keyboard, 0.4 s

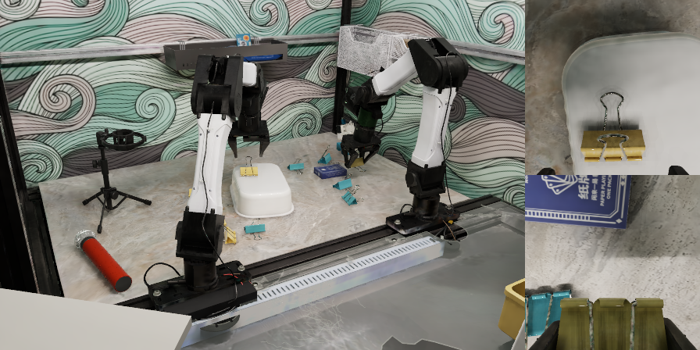R 288 537 1351, -10 97 23, 89 -1 45, 49. L -37 471 1255, -2 96 29, 100 0 7, 67. Camera 603, 0 39 92, 100 0 0

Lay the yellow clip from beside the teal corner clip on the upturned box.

R> a95 r54 s14 q26 l1 x11 L> a100 f11 s25 i2 q3 z7
